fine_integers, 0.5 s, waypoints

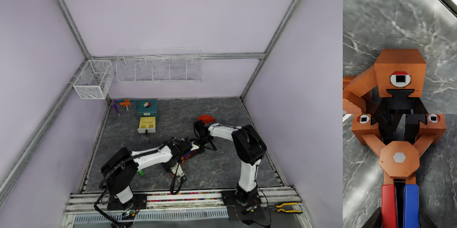R 244 -47 28, -35 61 -71, 87 50 0, 40. L 159 67 40, 1 1 -100, -56 83 0, 29. Camera -106 77 873, 63 -2 -78, -3 -100 0
24373,-4733,2834,-12175,-20933,-4947,4048,15865,6688,4034,-9241,29914,40,2923

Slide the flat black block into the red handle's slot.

24439,-4814,2661,-12297,-21165,-4711,0,15742,6768,4895,-9275,30023,119,4624
